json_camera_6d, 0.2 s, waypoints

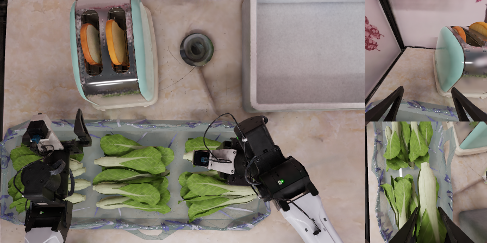R 90 87 810, -46 0 89, 11 -99 5, 38. L -294 -11 818, -8 -91 40, 99 -10 -4, 94. Camera 953, -3 -4 -100
{"right": {"position": [0.090, 0.087, 0.810], "rotation": [-0.883, -0.123, -0.454, 0.111, -0.992, 0.052], "gripper": 0.038}, "left": {"position": [-0.294, -0.011, 0.818], "rotation": [-0.080, -0.397, -0.914, 0.994, -0.101, -0.043], "gripper": 0.094}}

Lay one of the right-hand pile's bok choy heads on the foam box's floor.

{"right": {"position": [0.134, 0.047, 0.767], "rotation": [-0.840, -0.279, -0.465, 0.296, -0.954, 0.039], "gripper": 0.033}, "left": {"position": [-0.294, -0.011, 0.818], "rotation": [-0.080, -0.397, -0.914, 0.994, -0.102, -0.043], "gripper": 0.094}}
